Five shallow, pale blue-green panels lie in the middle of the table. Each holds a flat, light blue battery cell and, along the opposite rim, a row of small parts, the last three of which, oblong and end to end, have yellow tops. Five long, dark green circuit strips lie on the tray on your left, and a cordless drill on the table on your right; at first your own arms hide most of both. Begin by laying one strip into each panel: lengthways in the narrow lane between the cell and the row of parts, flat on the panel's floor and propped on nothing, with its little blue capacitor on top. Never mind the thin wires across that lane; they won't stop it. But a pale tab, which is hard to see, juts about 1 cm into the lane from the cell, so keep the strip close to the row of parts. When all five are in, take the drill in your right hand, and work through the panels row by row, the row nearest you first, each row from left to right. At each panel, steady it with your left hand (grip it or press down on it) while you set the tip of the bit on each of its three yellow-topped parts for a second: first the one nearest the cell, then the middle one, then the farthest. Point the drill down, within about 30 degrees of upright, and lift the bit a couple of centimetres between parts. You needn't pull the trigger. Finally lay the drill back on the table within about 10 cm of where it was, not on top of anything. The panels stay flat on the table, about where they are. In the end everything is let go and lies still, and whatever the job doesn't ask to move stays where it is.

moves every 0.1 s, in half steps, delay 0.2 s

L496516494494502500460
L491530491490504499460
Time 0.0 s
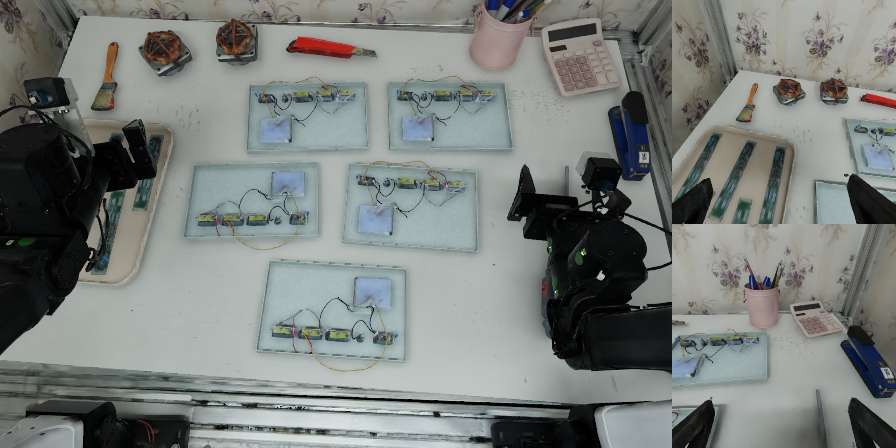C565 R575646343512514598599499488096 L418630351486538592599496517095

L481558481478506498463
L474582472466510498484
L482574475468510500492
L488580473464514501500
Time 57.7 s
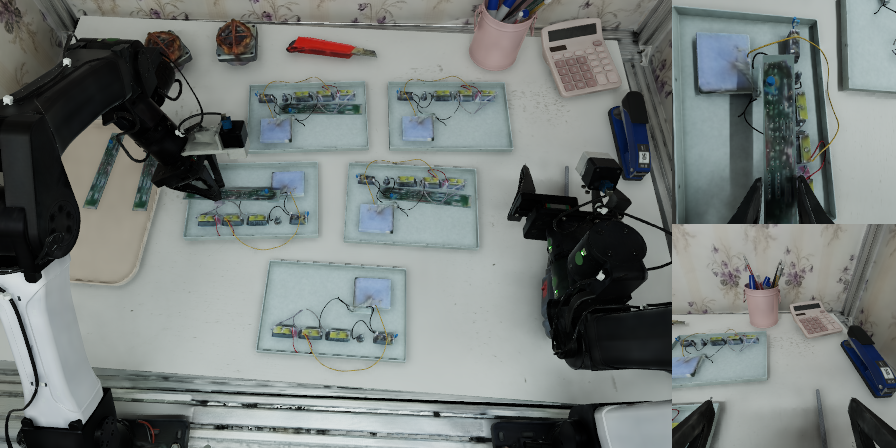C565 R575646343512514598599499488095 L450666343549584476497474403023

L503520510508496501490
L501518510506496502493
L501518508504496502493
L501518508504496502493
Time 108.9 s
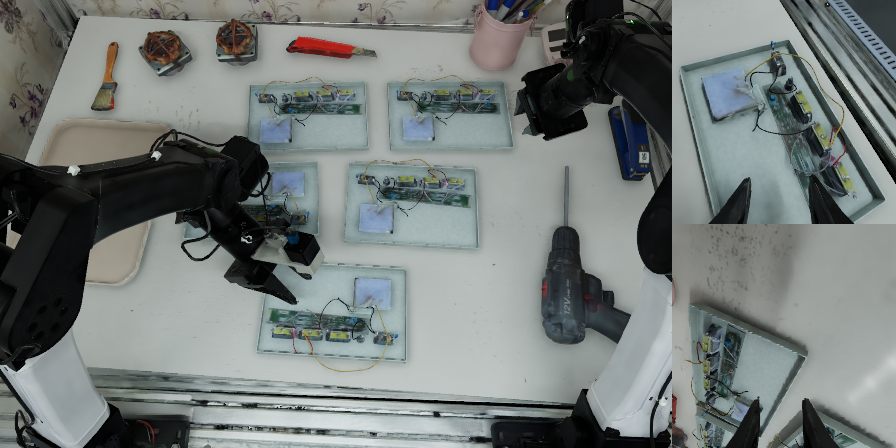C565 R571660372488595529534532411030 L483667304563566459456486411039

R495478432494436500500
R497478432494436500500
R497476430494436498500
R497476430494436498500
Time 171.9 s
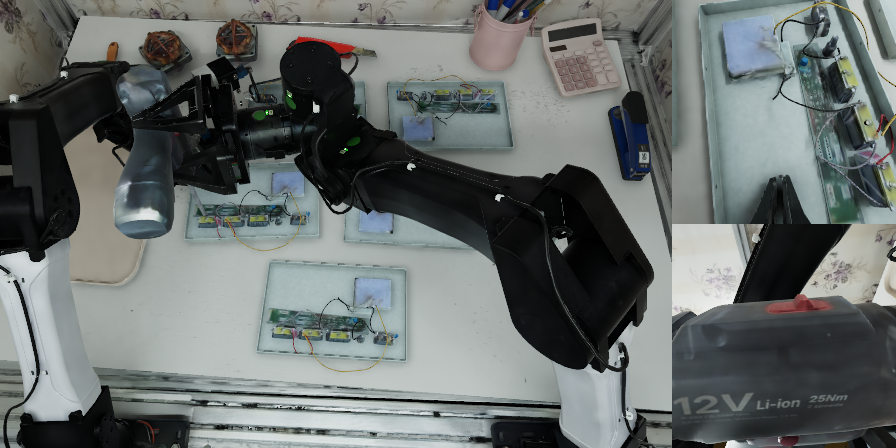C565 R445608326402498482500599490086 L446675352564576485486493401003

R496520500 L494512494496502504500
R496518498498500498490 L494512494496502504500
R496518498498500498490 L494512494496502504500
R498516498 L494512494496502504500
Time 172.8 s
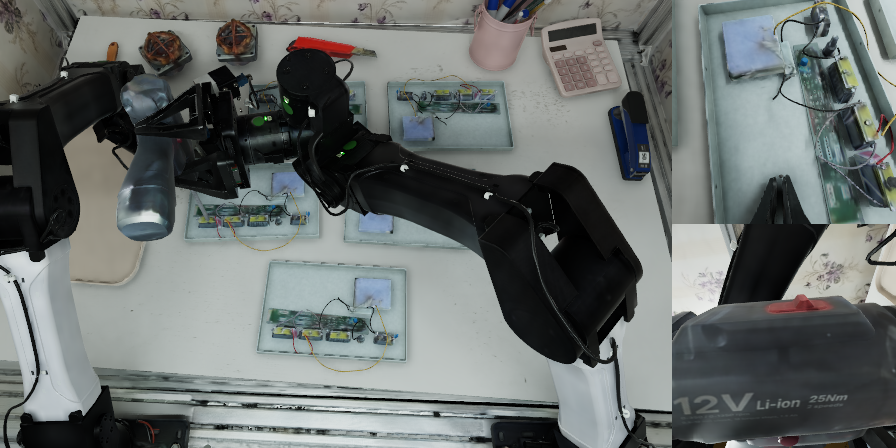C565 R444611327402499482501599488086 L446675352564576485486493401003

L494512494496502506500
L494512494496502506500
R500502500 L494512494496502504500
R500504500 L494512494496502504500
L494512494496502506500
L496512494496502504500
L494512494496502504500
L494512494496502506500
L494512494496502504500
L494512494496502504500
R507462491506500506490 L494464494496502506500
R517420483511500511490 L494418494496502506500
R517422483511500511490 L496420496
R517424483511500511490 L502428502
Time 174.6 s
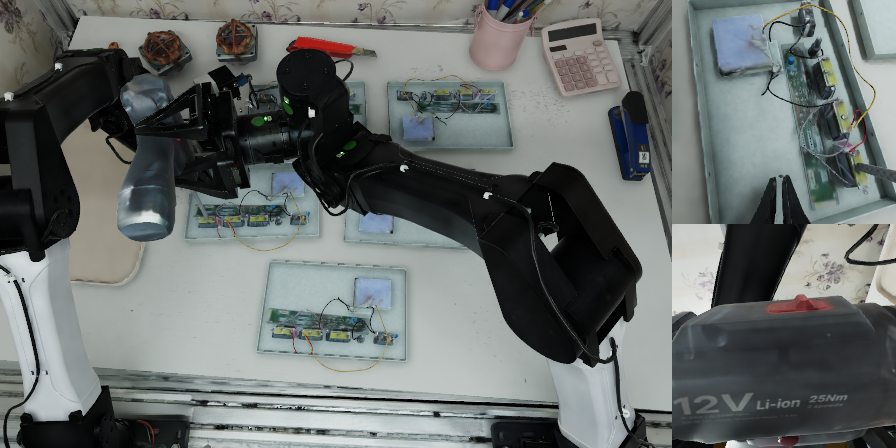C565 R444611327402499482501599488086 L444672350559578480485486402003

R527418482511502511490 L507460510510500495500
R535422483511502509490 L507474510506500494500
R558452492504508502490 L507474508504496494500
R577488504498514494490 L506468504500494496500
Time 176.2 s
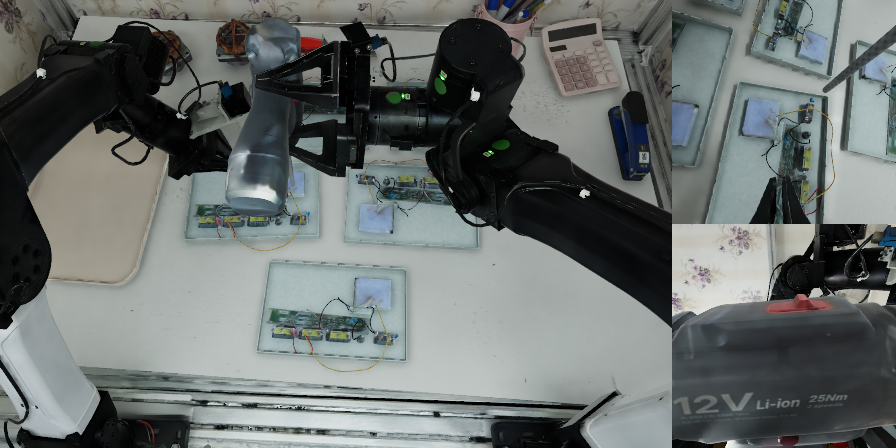C565 R480593328400499505498600496086 L462652347565576501521483404003

R561544534489522491490 L552506528506458496500
R565544539489522491490 L554506530506456498500
R567544545489524491490 L555508534508452497500
R559546540489520491490 L545510533508454499500
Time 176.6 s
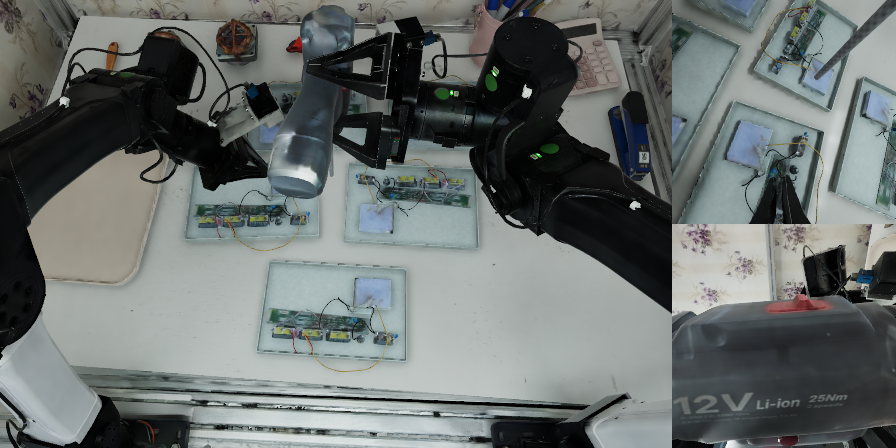C565 R491593333401500517500600496086 L472652346566574509537478410003

R562552548485522491490 L550510530510452497500
R562560554483522491490 L552508532512448497500
R552560548483518491490 L543506533512454497500
R554566552481518491490 L548504531514452495500
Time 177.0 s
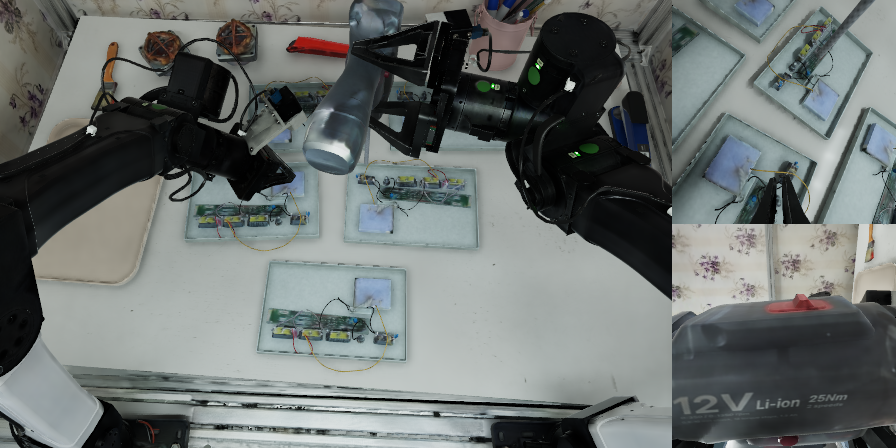C565 R502594338404502529501600497086 L481654344564575519553476419003

R556568554481520491490 L550504532514446495500
R548564547481516493490 L540504531514450495500
R529562534483510493490 L552506524516448493500
R510558521484502495490 L558510524518440493500
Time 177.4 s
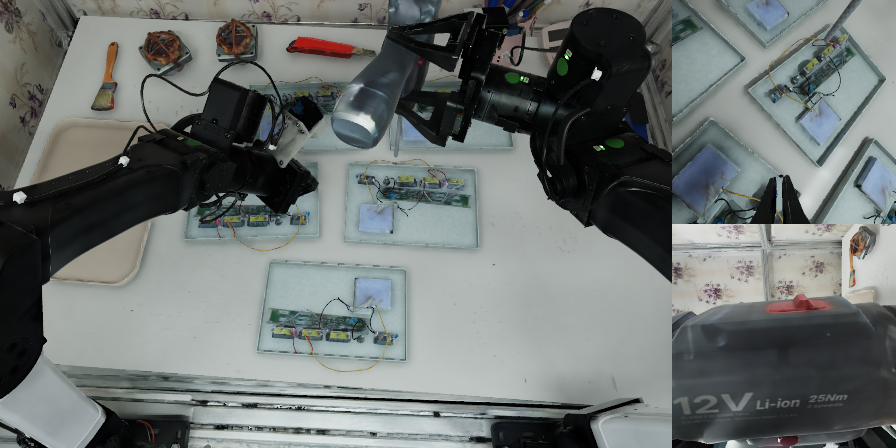C565 R511596346408504540502600494086 L489657342559575530567475430003

R499556512486498495490 L561516516517436491500
R495554508486496495490 L563516515517438491500
R495554508486496495490 L544518523515442491500
R495554508484496497490 L528526528514448493500
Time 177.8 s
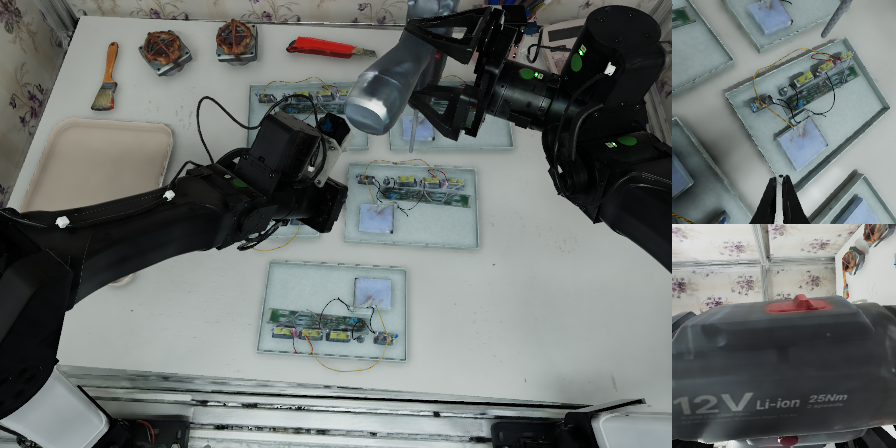C565 R514597348411505544503600493086 L501659338553574541579475445003

R495550508486496497490 L518528529514454495500
R494544506488496497490 L518524525514462495500
R496528504492498499490 L518518521514468495500
R498506498 L516514523514474495500
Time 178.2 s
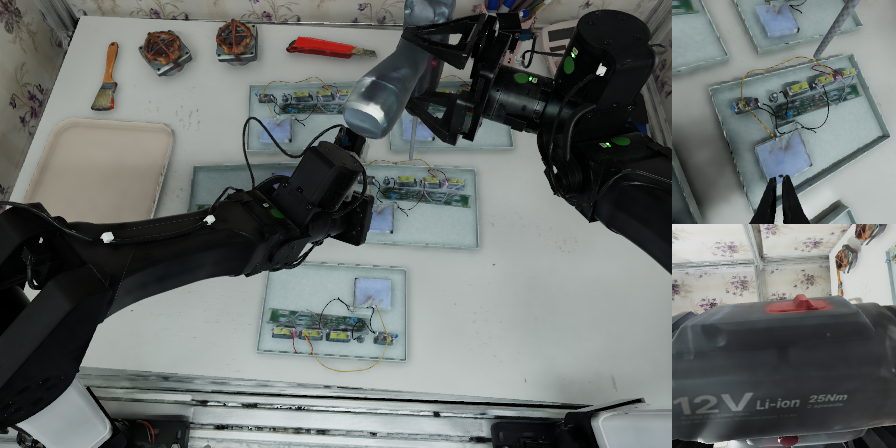C565 R514602349410508543504599489086 L507662337545573551588474460003

R500492496 L514510525514476497500
R500488496 L514510525514478497500
R500488498 L516508523514480497500
R500488498 L518506523514480495500
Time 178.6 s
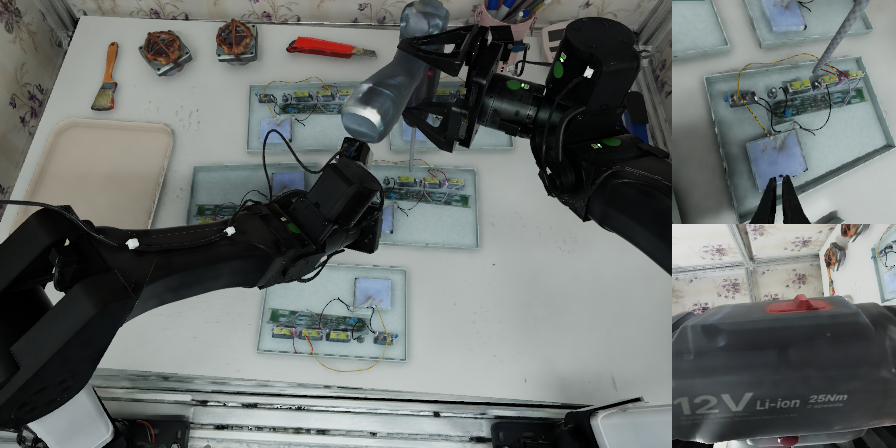C565 R514605350410511543505599485086 L509664336541573555591474468003

R500488498 L514504525514482495500
R500490500 L510502527514486495500
R500488500 L506500528514488497500
R500490500 L506498528516490497500
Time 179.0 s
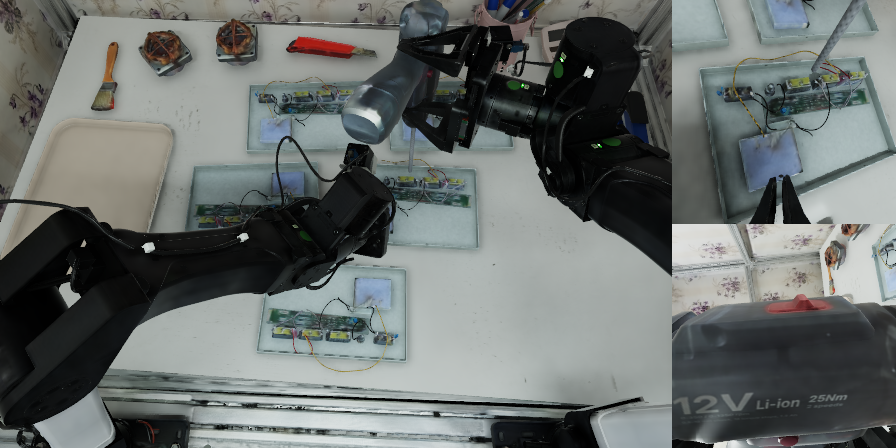C565 R514605349410511542505599485086 L511666335539573557592473472003

R500490500 L506500528514490497500
R500490500 L508500525514492497500
R500490500 L508500522512492497500
R500492500 L507494518510496497500
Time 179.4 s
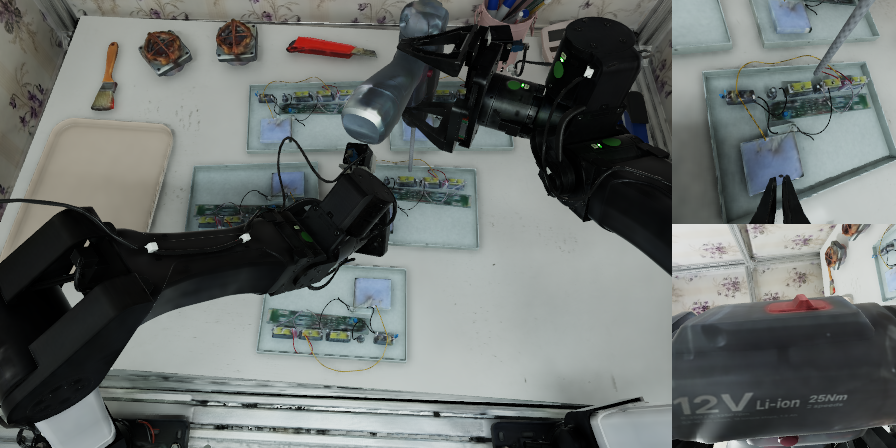C565 R514605349410511542505599486086 L511666336537572559593473473003

R500494500 L507488512508498497500
R500494500 L505490508
R500494498 L502496504
R500494498
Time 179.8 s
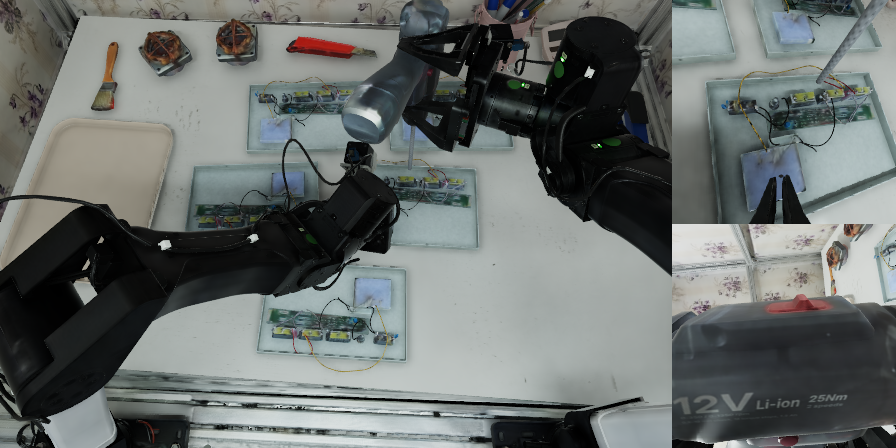C565 R514605349410510542505599486086 L512666339536569563593474475003

R500496500 L500504498
R500496500 L498504496
R500496500 L498504496
R500496500 L498504496
R500496500 L498504496
R500496500 L498504496
R500496500 L498504496
R500496500 L498504496
R500496500 L498504496
R500496500 L498504498
R500496500
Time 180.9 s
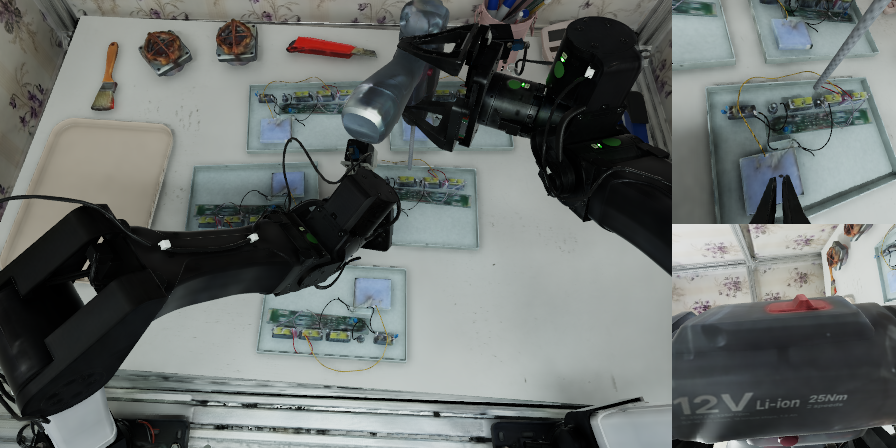C565 R514605349410510542505599486086 L512665339536568564593474475003

R500496500
R498500504 L500516498
R495504508498500500490 L500528498498498500500
R493508511 L498536500
R493508511 L498530500
R493514513496498498490 L498524498500496500500
R495520514 L500516500
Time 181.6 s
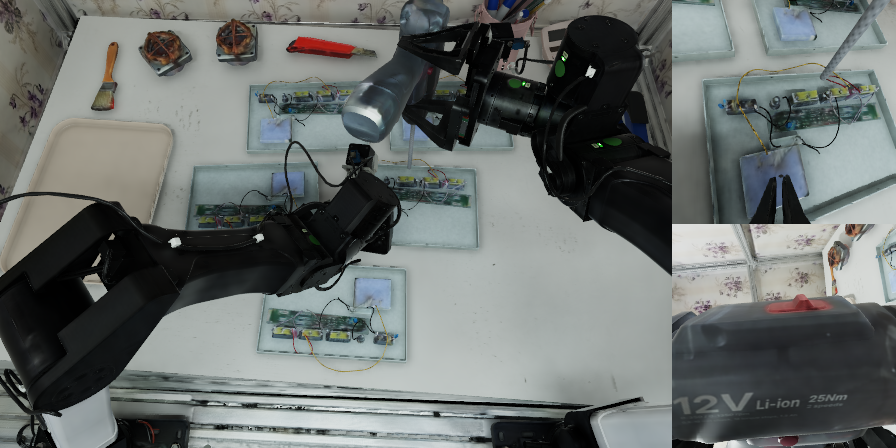C565 R514604349410510542504599487086 L512669339536569562593475475003

R495526516494500498490 L498518500
R495536516490500497490 L496522498
R495544516488500497490 L494524498
R493546519488500497490 L496522498502494500500
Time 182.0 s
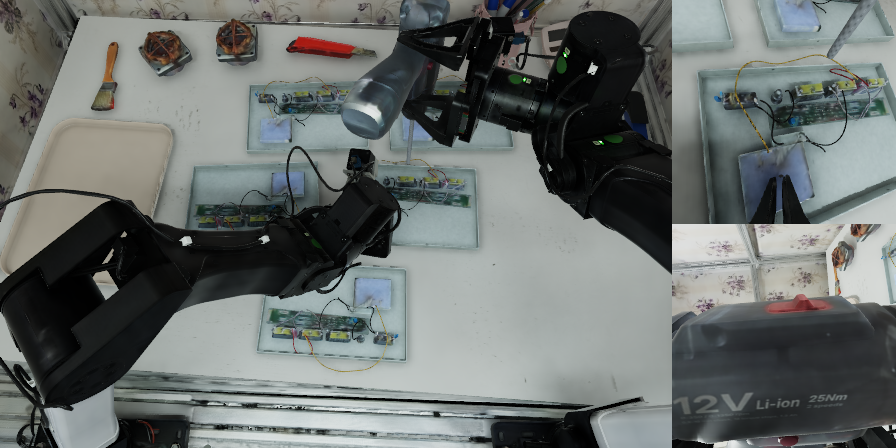C565 R513603350410509542504599488086 L512671338535570562593475475003

R493546519488500497490 L496516500502494500500
R495542516488500497490 L494516498
R495538514490500497490 L490516497
R495534514490500497490 L490516497
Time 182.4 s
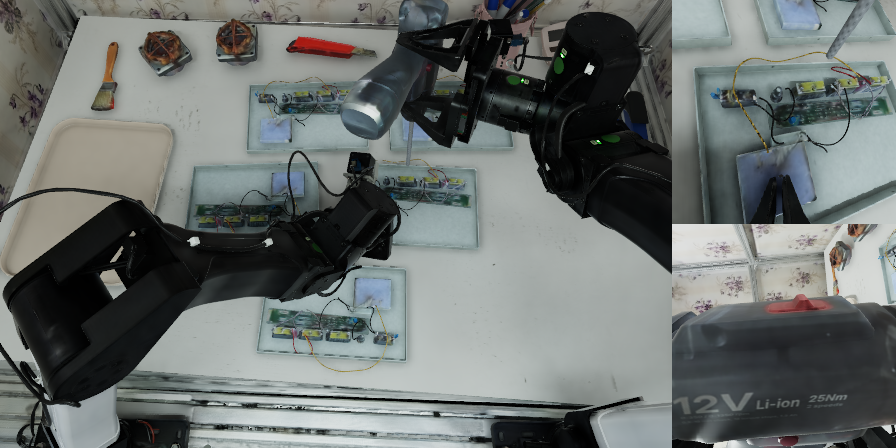C565 R513604350410509542504599487086 L512672338536569563593475474003

R495532512492500497490 L490516497
R497522508494500498490 L490516497
R498508502 L490516497
L490516497
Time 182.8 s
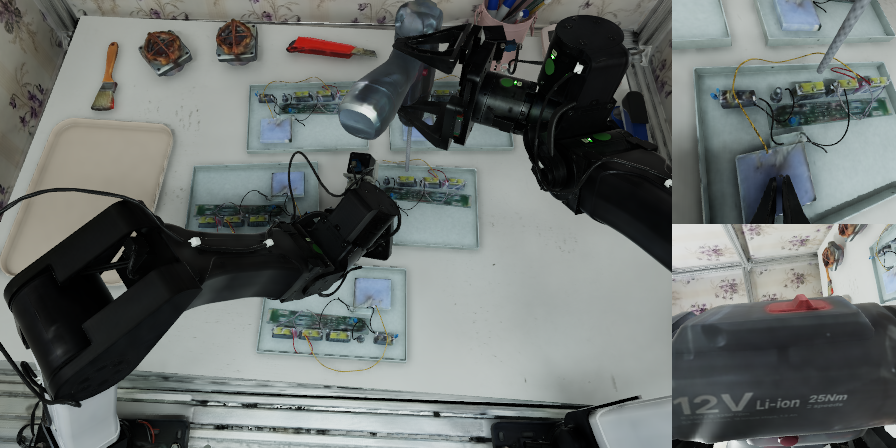C565 R513608352410512542505598483086 L512672339536568564593475475003

L490516497
L490516495496498504500
L492516495494500504500
L492516495494500504500
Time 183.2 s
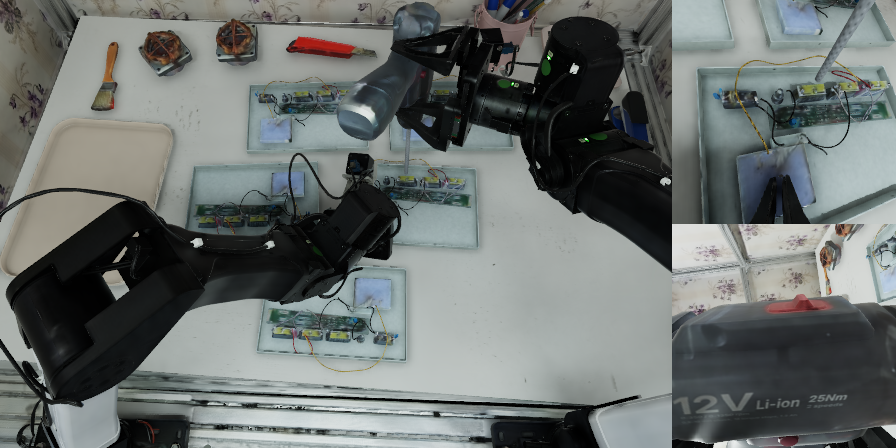C565 R512609352410512542505598483086 L512672339536567565593474476003

L492516495494500504500
L493514492494502504500
L495514492496502504500
R500504500 L495514492
R500510502496500498490 L495512492
R500516506 L494512494
R500522506494500498490 L494512494
R499526508494500498490 L496512494
R499530510492500499490 L495512492
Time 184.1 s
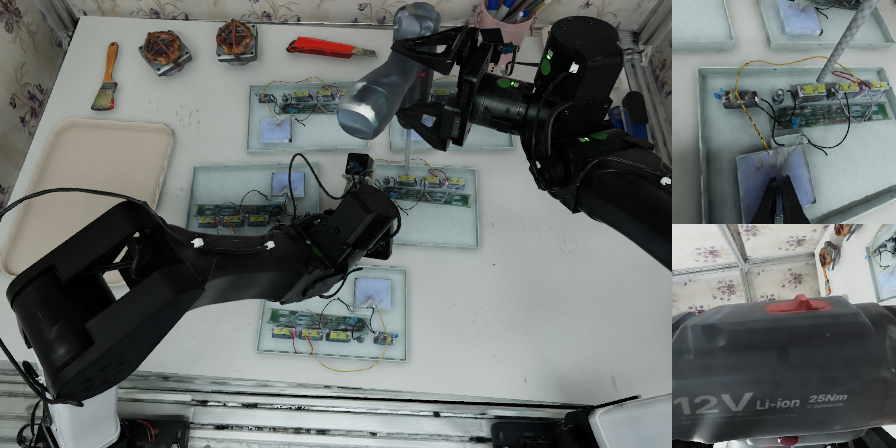C565 R512609352410513542505598482086 L512672339536567565593473476003

R499530510492500499490 L495512492
R501528508492500499490 L496512494
R500526506494500498490 L494512494
R500524506494500498490 L496512494
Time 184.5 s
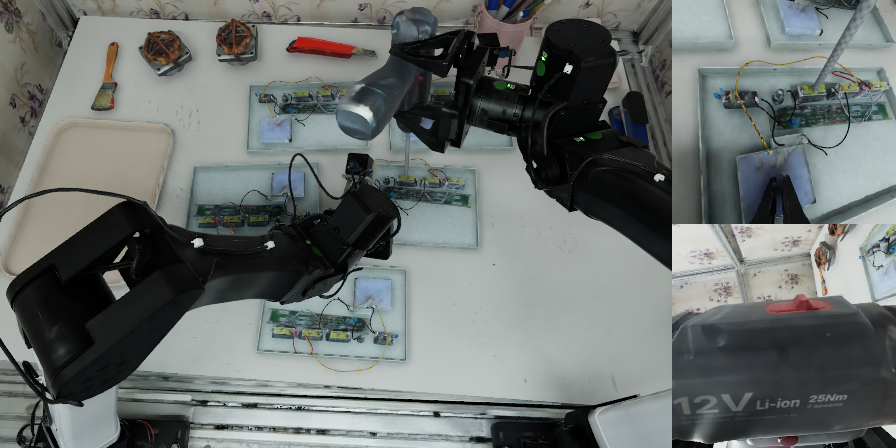C565 R512611353410514541506598480086 L512672339536567565593473476003

R501526508494500498490 L496512494
R499528508492500499490 L495512492
R499528508492500499490 L496512494
R500526506494500498490 L495512492
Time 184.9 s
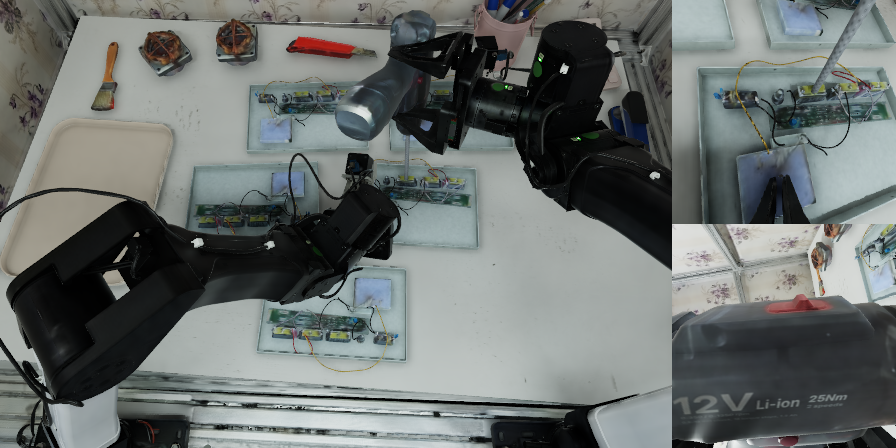C565 R512613353410515541506597478086 L512672339536567565593473476003

R500500500500500500490 L496512494
L496512494
L494512494
L496512494
R500502500 L495512492
R500504500 L495512492
R500504500 L496512494
R500504500 L494512494
R500506500 L496512494
R500504500 L495512492
R500504500 L495512492
R500504500 L496512494
R500504500 L496512494
R500504500 L496512494
R500504500 L495512492
R500504500 L495512492
R503468488508500501490 L496512494
R506432473516500505490 L494512494
R506434475516500505490 L494512494
R506436475516500505490 L496512494
R505450480512500503490 L495512492
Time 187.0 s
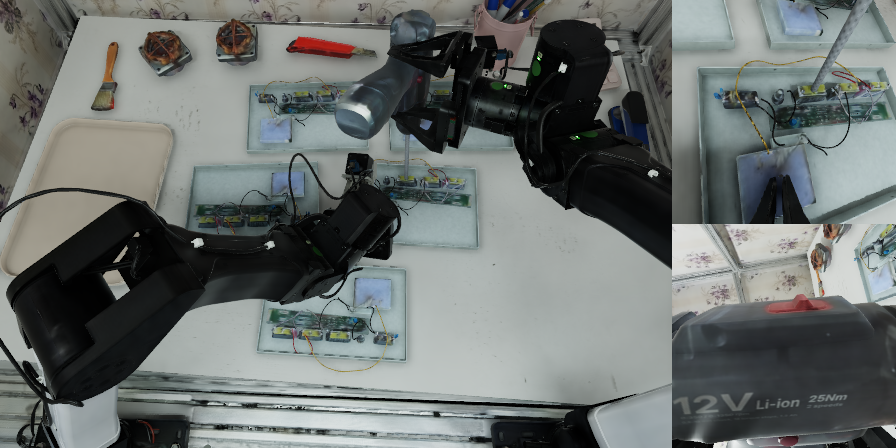C565 R512612354410515542506598479086 L512672339536567565593473476003

R503464486508500501490 L495512492
R517476491506504502490 L495512492
R532480494504506502490 L494512494
R540486495504510502490 L496512494
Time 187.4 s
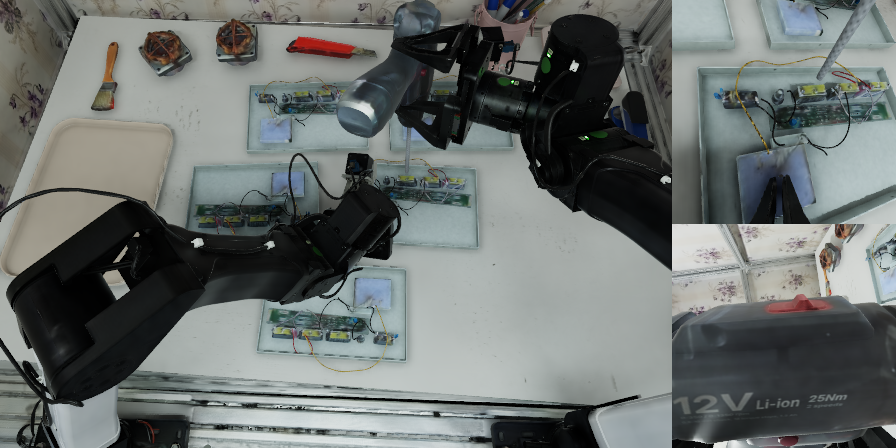C565 R513608352410512542505598482086 L512672339536567565593473476003

R538494495502510500490 L496512494
R534504494498508500490 L495512492
R526508494498508500490 L495512492
R523510492496506500490 L495512492
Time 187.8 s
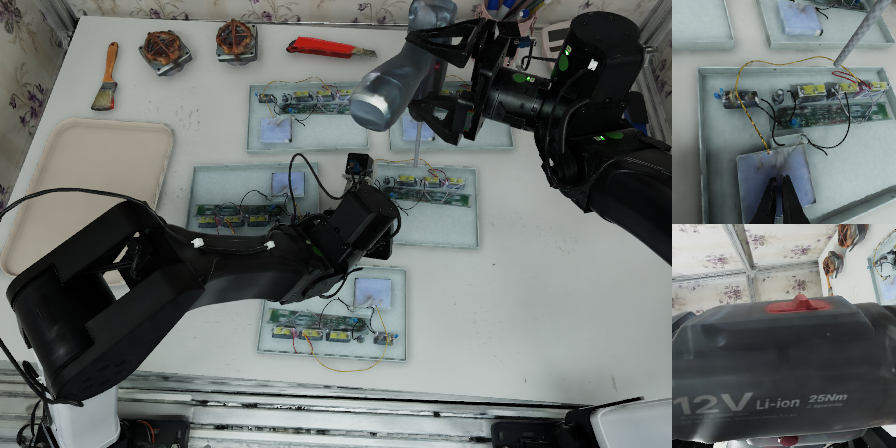C565 R517606353412511545504599484086 L512672339536567565593473476003

R523510492498506500490 L496512494
R525506492498506500490 L494512494
R527506492498508500490 L494512494
R521502490 L495512492
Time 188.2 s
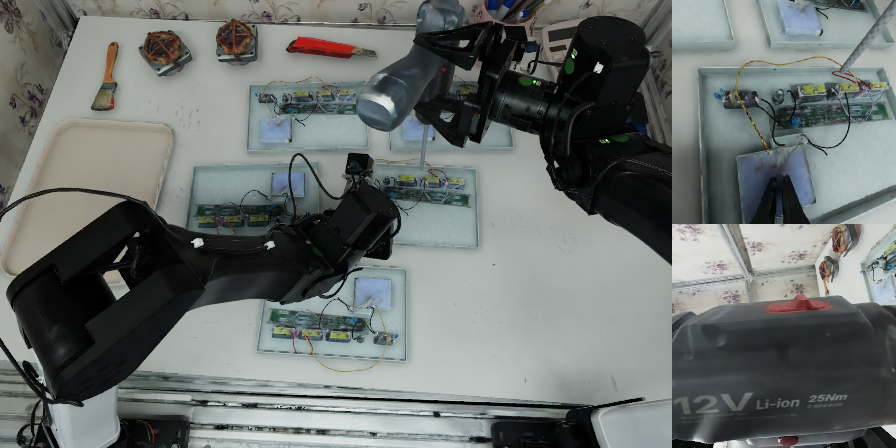C565 R519608354413512547504598482086 L512672339536567565593473476003

R513500489 L495512492
R509500489 L495512492
R509500489 L496512494
R509500489 L496512494
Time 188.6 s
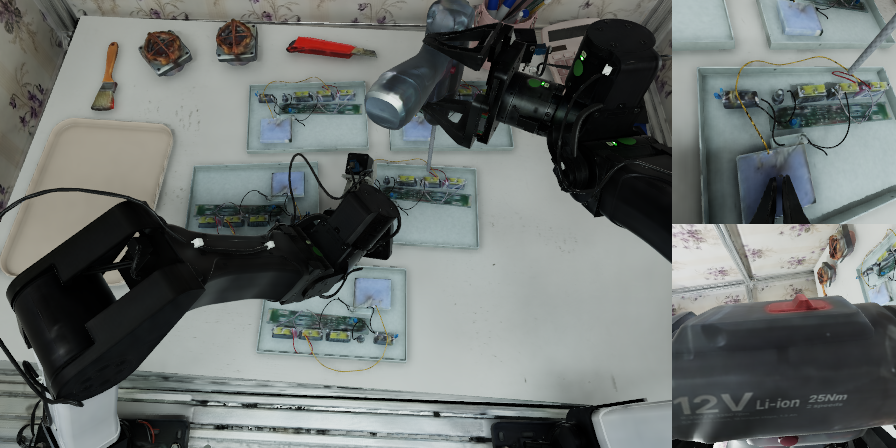C565 R521608354414512549504598482086 L512672339536567565593473476003

R507500489 L496512494
R505500492 L495512492
R506500498 L496512494
R504504500 L496512494
R504504502 L496512494
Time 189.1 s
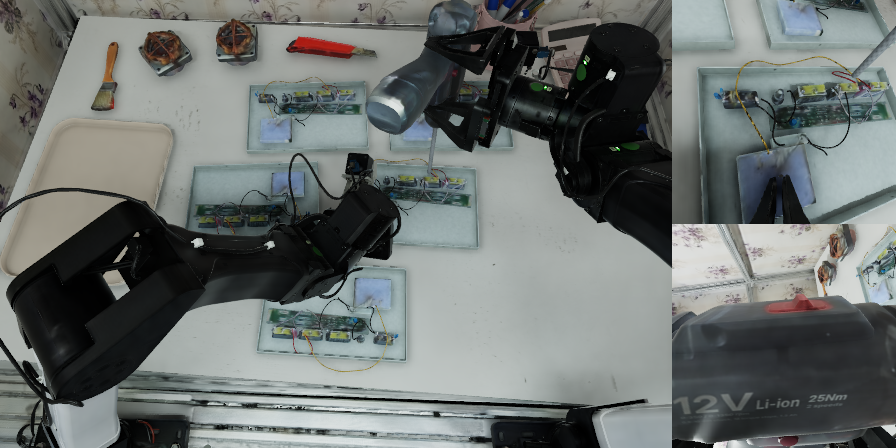C565 R522608352414512549504598482086 L512672339536567565593473476003

L495512492
L495512492
L496512494
L494512494
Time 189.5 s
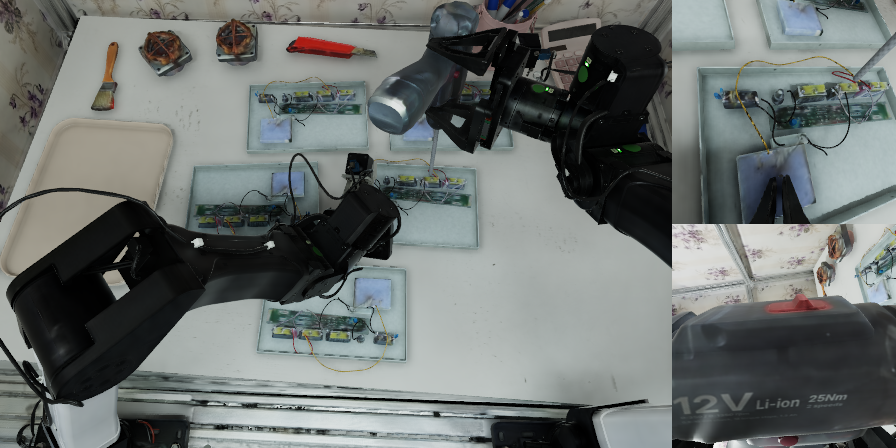C565 R522608352414512550503598482086 L512672339536567565593473476003

R500504504 L496512494
R503508508498500500490 L495512492
R505512510496500500490 L495512492
R503518512494500498490 L495512492
R501522512494500498490 L494512494
R497528512492498499490 L494512494
R495532512490498499490 L496512494
R495536514490498499490 L495512492
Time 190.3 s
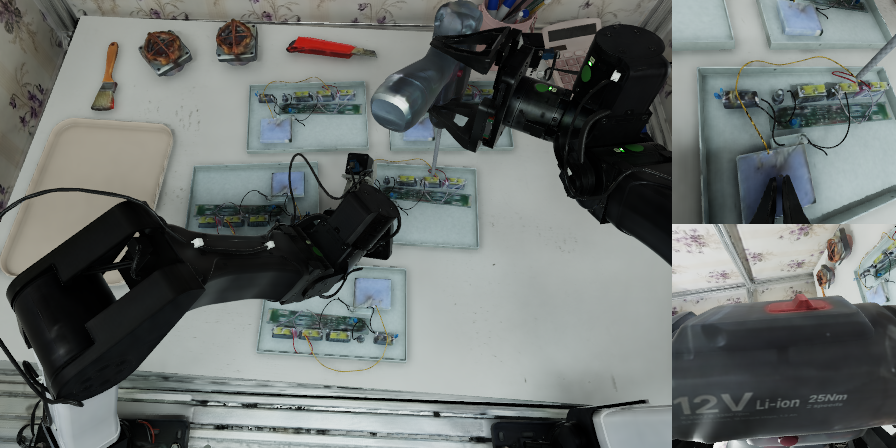C565 R523608353415512550503598481086 L512672339536567565593473476003

R495540514488498499490 L495512492
R495542516488498499490 L495512492
R495542514488498499490 L496512494
R495540514488498499490 L494512494
R495538514490498499490 L494512494
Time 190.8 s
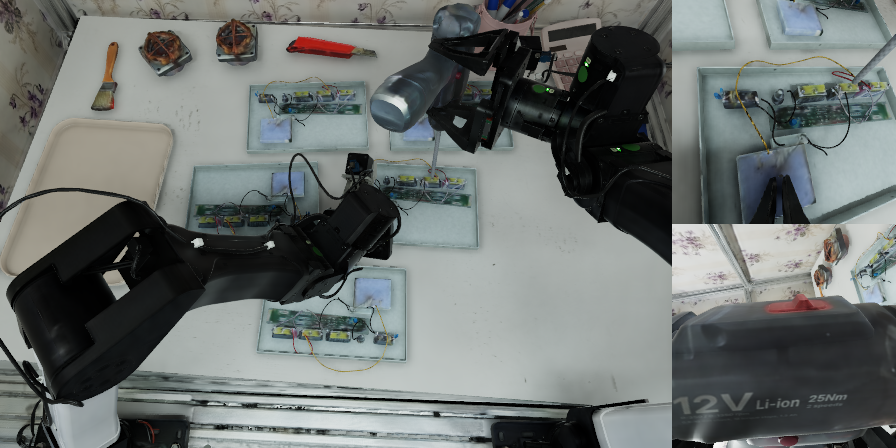C565 R523610354415513550503598480086 L512672339536567565593473476003

R495536512490498499490 L495512492
R497530510492498499490 L495512492
R496526506492498499490 L495512492
R496524506492498499490 L494512494
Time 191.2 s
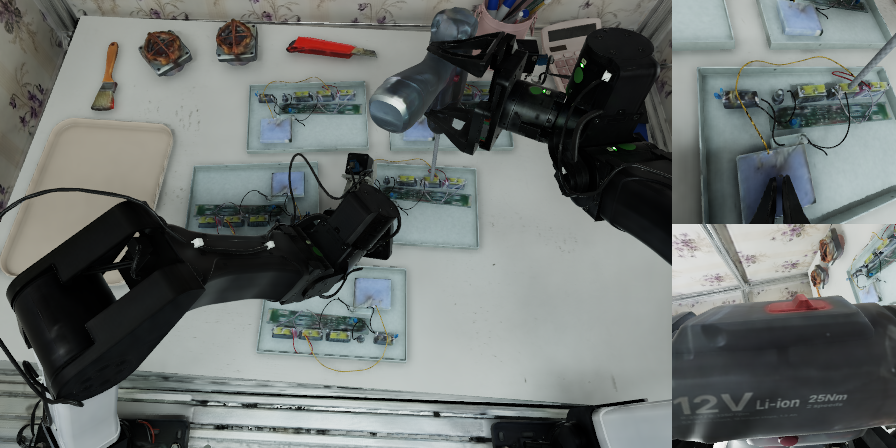C565 R523612354415514550504598478086 L512672339536567565593474476003

R496524506492498499490 L495512492
R496524506494498498490 L496512494
R496524506492498499490 L495512492
R496524506492498499490 L494512494
R496524506494498498490 L495512492
R496520506494498498490 L495512492
R500500500500500500490 L495512492
L494512494
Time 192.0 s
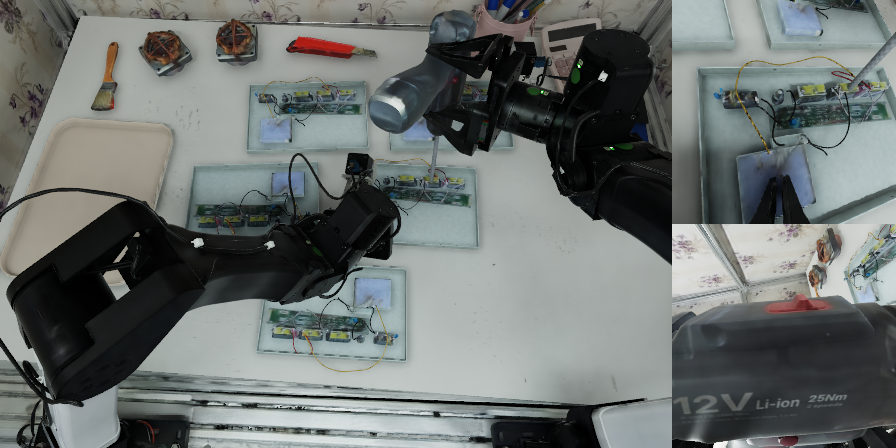C565 R523613354415515550504597477086 L512672339536567565593474476003

L494512494
L495512492
R500502500 L495512492
L495512492
L495512492
L495512492
L496512494
L494512494
L494512494
L495512492
R501466486510500501490 L495512492
R504428472520500503490 L495512492
R504428472520500503490 L496512494
R504432474518500503490 L495512492
R502442478516500503490 L495512492
R503458484512500501490 L495512492
R517470489510504501490 L494512494
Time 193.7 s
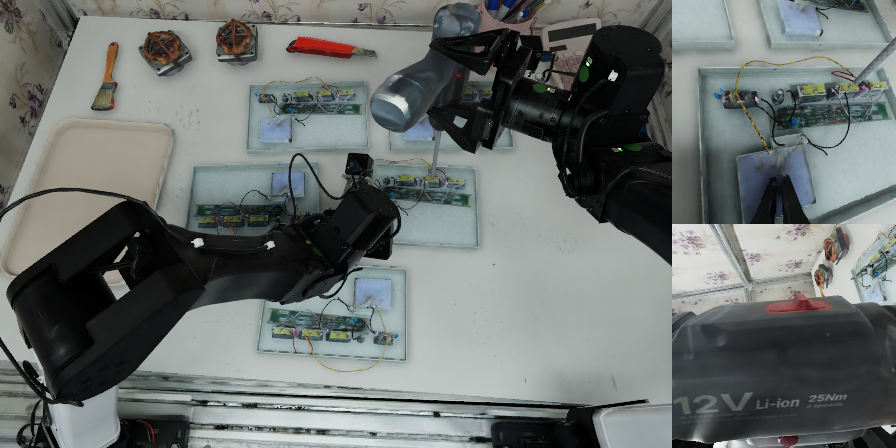C565 R523609353415513550503598480086 L512672339536567565593474476003

R529474492508508501490 L494512494
R536480493506510502490 L494512494
R532484496506508500490 L495512492
R526486494504506500490 L495512492
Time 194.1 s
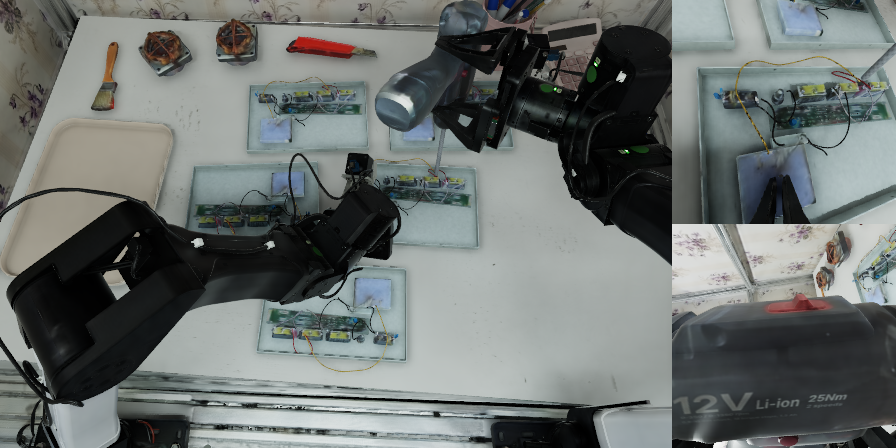C565 R525608353416512552503598481086 L512672339536567565593474476003

R519486491506506500490 L495512492
R517486489506504500490 L495512492
R517486489506504500490 L495512492
R520484493506506500490 L495512492
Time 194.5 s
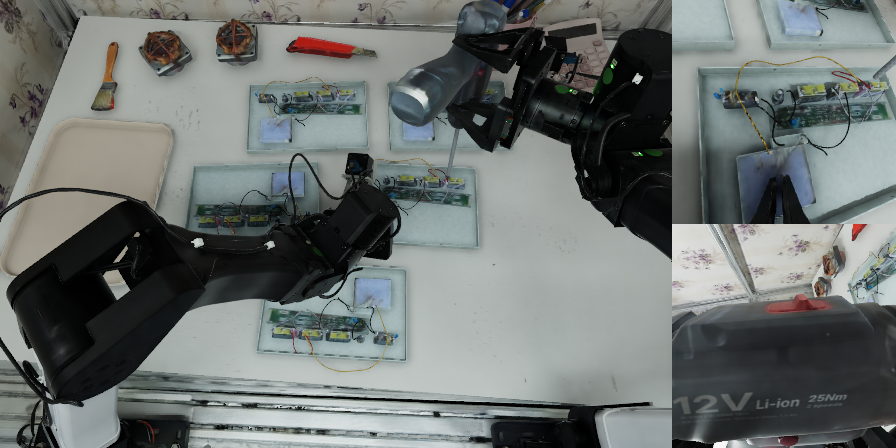C565 R530609354418513555502598480086 L512672339536567565593474476003

R519484491506506500490 L496512494
R513482489506504500490 L494512494
R505482490506502500490 L494512494
R503480490506500500490 L495512492
